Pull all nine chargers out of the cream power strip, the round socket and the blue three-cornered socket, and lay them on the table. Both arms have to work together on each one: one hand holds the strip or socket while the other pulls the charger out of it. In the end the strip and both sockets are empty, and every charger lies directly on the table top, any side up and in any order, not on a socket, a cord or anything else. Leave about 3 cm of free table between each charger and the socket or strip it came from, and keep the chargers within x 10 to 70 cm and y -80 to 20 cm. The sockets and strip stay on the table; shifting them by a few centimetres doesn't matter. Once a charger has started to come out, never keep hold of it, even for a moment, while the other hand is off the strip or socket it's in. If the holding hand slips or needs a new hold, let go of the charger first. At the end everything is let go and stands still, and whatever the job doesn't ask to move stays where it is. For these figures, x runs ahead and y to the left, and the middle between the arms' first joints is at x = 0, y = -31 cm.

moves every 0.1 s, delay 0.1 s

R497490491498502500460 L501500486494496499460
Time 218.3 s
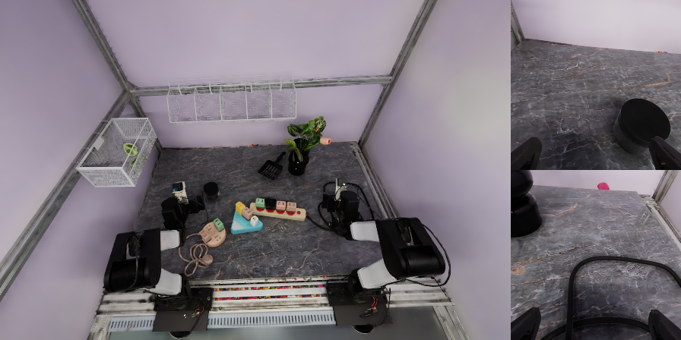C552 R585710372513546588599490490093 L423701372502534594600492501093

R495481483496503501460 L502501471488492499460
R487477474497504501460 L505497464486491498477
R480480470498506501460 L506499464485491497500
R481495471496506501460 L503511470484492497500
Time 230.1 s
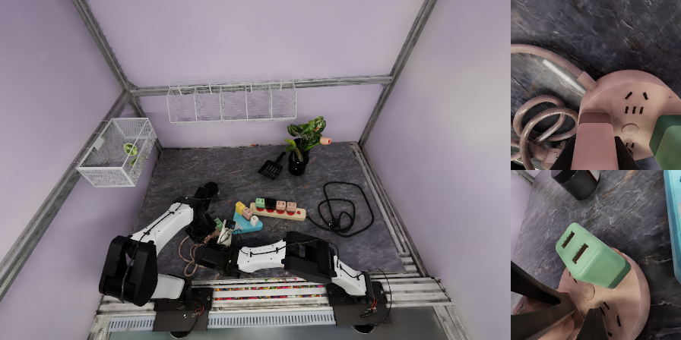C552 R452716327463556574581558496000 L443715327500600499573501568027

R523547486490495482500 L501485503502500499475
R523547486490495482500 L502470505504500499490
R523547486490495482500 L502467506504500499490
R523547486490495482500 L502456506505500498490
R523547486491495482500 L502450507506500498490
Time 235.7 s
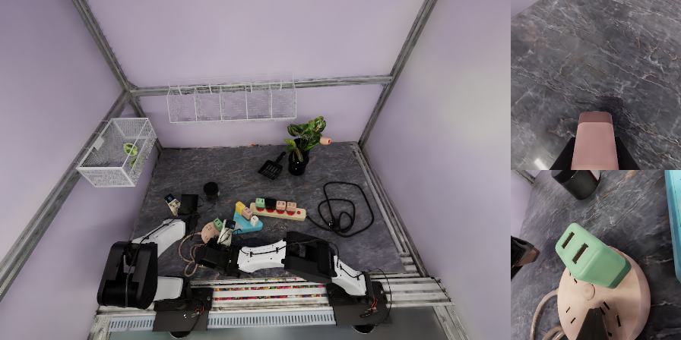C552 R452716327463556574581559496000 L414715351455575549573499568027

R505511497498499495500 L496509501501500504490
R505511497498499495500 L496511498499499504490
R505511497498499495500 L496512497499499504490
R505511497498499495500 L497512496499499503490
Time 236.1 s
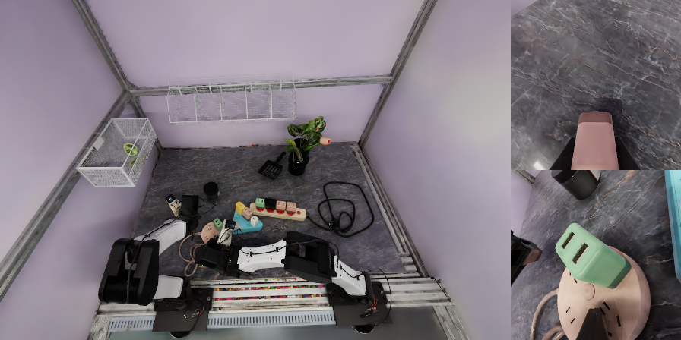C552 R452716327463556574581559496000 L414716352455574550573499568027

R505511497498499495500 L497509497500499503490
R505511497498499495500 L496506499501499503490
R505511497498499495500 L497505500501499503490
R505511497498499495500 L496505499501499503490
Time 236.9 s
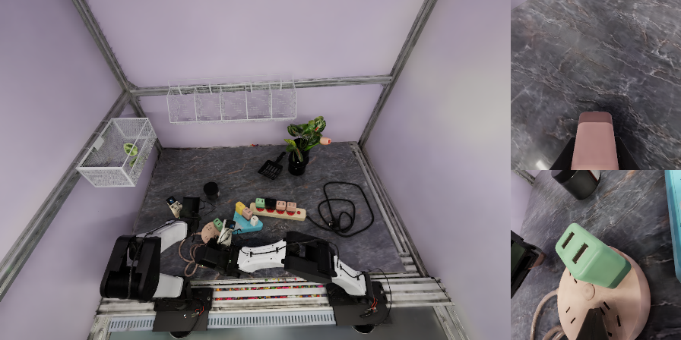C552 R452716327463556574581559496000 L413719350453574549573501568027

R505511497498499495500
R505511497498499495500
R505511497498499495500
R505511497498499495500
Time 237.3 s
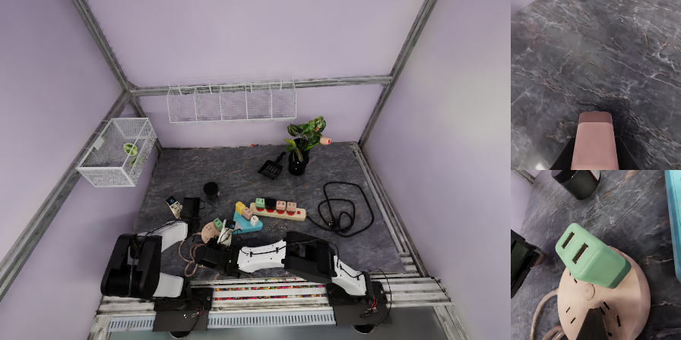C552 R452716327463556574581559496000 L413719351452573549573501569027

R505511497498499495500
R505511497498499495500 L500495501500500500533
R505511497498499495500 L501491502501500500533
R505511497498499495500 L501479498499501500527
R505511497498499495500 L501468494497501499500
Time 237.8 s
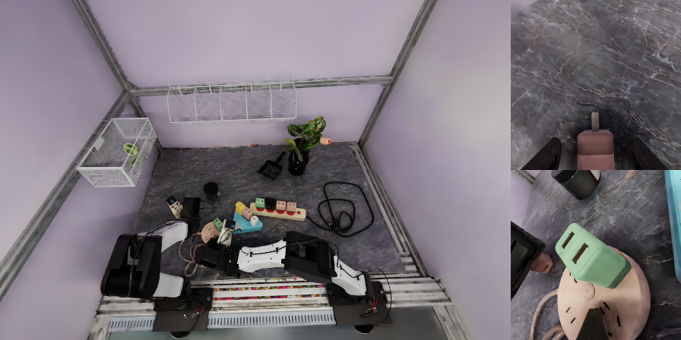C552 R452716327463556574581559496000 L413718351452573549573502569058

R505511497498499495500 L510460491493501496500
R505511497498499495500 L521462487487501493500
R505511497498499495500 L533475479482500489500
R505511497498499495500 L539486471479499486500
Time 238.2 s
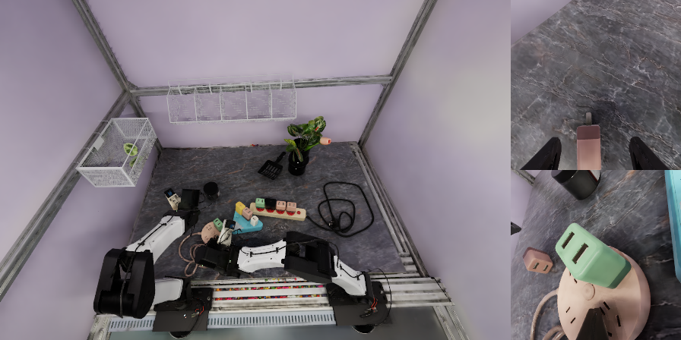C552 R452716327463556574581559496000 L416705352454574549574502567058

R505511497498499495500 L531496469481497488500
R505511497498499495500 L532498469480496486500
R505511497498499495500 L535497471480496484500
R505511497498499495500 L529495477484496486500
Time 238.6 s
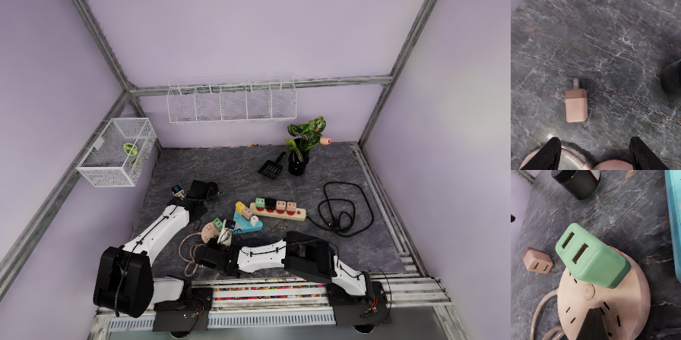C552 R452716327463556574581559496000 L427701348463585538576504565058

R505511497498499495500 L530493479485496484500
R505511497498499495500 L531493477483496483500
R505511497498499495500 L536491479481496481500
R505511497498499495500 L539489480480496479500
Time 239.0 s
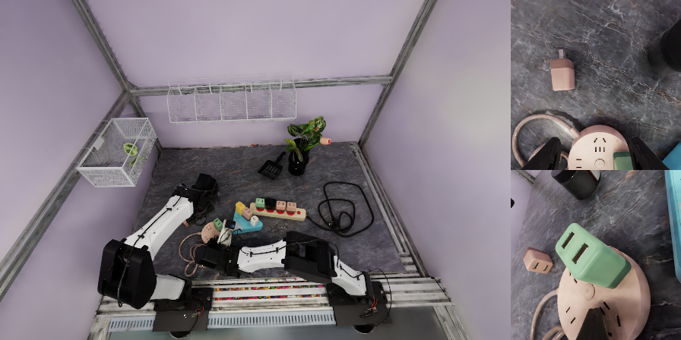C552 R452716327463556574581559496000 L437698346475593528575501566058

R505511497498499495500 L536491479478496479500
R505511497498499495500 L534493477477497479500
R505511497498499495500 L532495477478497480500
R505511497498499495500 L530496478478497480500
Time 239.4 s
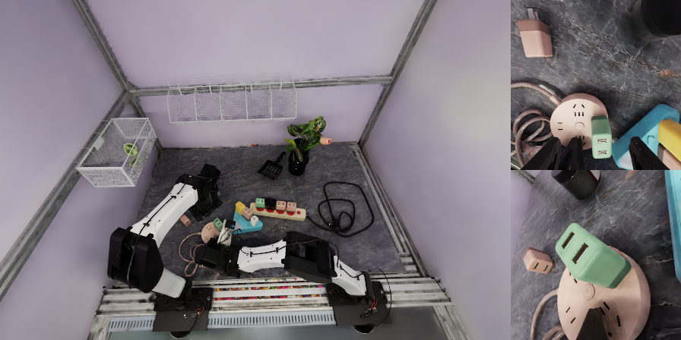C552 R452716327463556574581559496000 L447696345492599514575497566058

R505511497498499495500 L527499478478497481500
R505511497498499495500 L524502479478497482500
R505511497498499495500 L517507480479497484500
R505511497498499495500 L513510482480497485500
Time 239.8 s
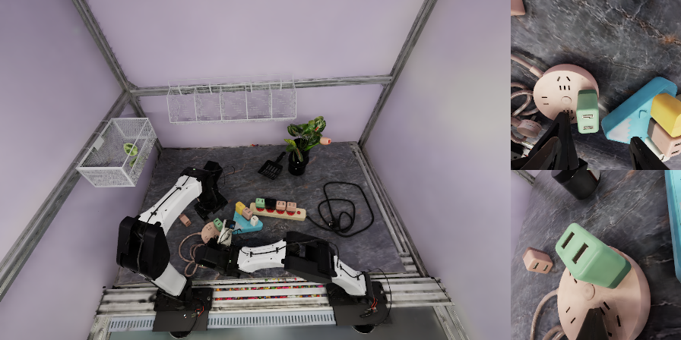C552 R452716327463556574581559496000 L455698342507600497574497567058

R505511497498499495500 L508510487484498488500
R505511497498499495500 L505510491488499490500
R505511497498499495500 L503510492492499493500
R505511497498499495500 L502511493494499495500
